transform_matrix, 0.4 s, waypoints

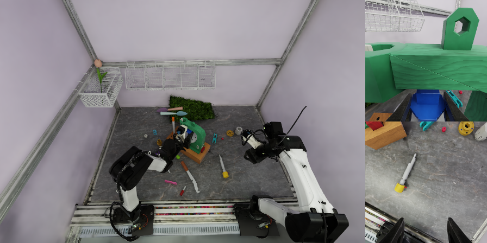R 222 -284 200, 30 18 -94, 50 -87 -1, 53. L 384 12 185, 80 -60 3, -60 -80 2, 38. Camera -113 59 888, 63 -1 -78, -2 -100 0
right matrix: 0.814 0.501 0.295 0.222 0.468 -0.866 0.177 -0.284 0.344 -0.006 -0.939 0.200; gripper: 0.053
left matrix: -0.009 -0.598 0.801 0.384 0.035 -0.801 -0.597 0.012 0.999 0.023 0.028 0.185; gripper: 0.038

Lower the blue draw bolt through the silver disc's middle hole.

right matrix: 0.814 0.500 0.296 0.222 0.468 -0.866 0.175 -0.284 0.344 -0.004 -0.939 0.200; gripper: 0.052
left matrix: 0.004 -0.603 0.798 0.380 0.022 -0.798 -0.603 0.014 1.000 0.020 0.010 0.174; gripper: 0.031
